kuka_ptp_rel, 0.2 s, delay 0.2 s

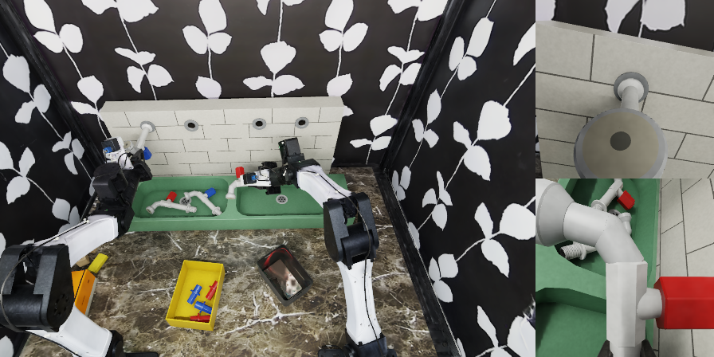R joints 19 126 103 -27 -42 -82, 496 -29 159, 27 78 -56, 80 13 58, 18. L joints -2 91 54 36 -4 -10, 498 304 289, 100 6 -3, 6 -98 19, 21. Camera -143 -71 889, 67 -1 -74, -1 -100 0

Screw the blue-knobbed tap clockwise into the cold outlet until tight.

R: GRIP(0.0)
L: PTP_REL {A1 0.03, A2 0.09, A3 0.01, A4 0.27, A5 0.07, A6 21.48}
L: GRIP(0.0)
